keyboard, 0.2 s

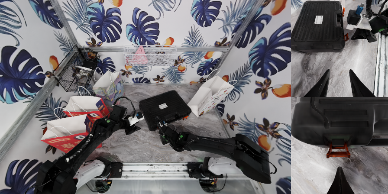R 129 762 267, -21 84 50, 92 0 38, 0. L -52 653 286, 66 71 24, 35 -2 -93, 47. Camera 798, 0 78 63, 100 0 0

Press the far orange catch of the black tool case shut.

R> s1
